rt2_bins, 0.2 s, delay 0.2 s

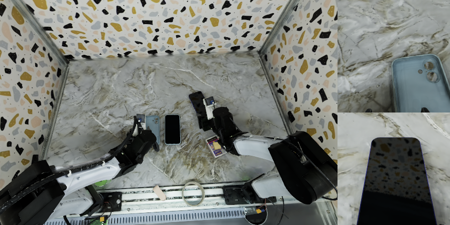R 351 -175 42, 80 20 -57, 28 -96 6, 71. L 279 117 61, 82 -5 -58, -11 -99 -7, 41. Camera -8 10 775, 45 -1 -89, -5 -100 -1

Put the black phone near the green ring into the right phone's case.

0 116 141 130 127 128 127 172 129 146 129 127 128 127 144
